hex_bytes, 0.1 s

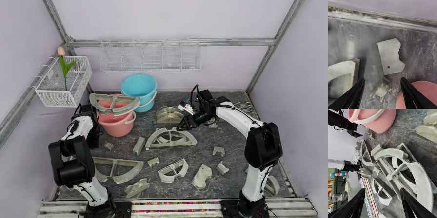R 87 700 455, -78 61 -14, 43 69 58, 68. L -375 788 423, -29 96 6, -14 -10 99, 70. Camera 864, 0 77 64, 100 0 0

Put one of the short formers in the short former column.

8397CC82A8477F581340E8298338297FC7E47B73D9
